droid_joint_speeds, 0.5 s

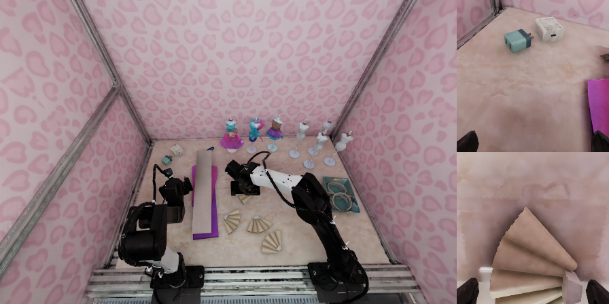R joints 47 132 105 -54 10 46, 351 22 21, 23 -1 -97, -1 -100 1, 89. L joints 2 90 24 38 -13 -11, 385 358 74, 84 26 -47, 34 -94 8, 93. Camera -105 90 878, 64 1 -77, -2 -100 -2

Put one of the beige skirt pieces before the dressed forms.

[0.00, 0.00, 0.00, 0.00, 0.00, 0.00, 0.07, 0.00, 0.00, 0.00, 0.00, 0.00, 0.00, 0.00]
